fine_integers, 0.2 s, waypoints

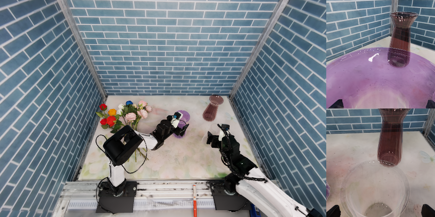R 258 -265 173, 93 -6 -37, -7 -100 0, 92. L 356 -63 167, 68 -71 -17, -72 -69 1, 92. Camera -145 73 876, 65 -2 -76, -1 -100 1
25842,-26526,17298,25692,-799,17353,9206,35586,-6283,16651,19108,-8066,16123,9212

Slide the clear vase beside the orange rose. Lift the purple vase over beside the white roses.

27453,-25706,17266,25722,-416,18074,9210,35854,-6239,16167,19343,-7928,16140,9236
